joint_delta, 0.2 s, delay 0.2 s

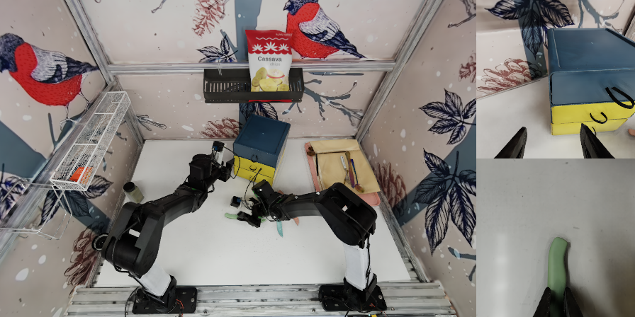R joints 43 116 59 5 -25 -29, 292 57 14, 12 69 -71, 99 -17 0, 16. L joints -21 93 50 27 7 1, 446 108 201, 84 -45 -28, -47 -88 1, 52. Camera -125 66 884, 64 0 -77, -1 -100 0

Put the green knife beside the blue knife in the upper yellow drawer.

R503449517431512514484 L500500501500500500501
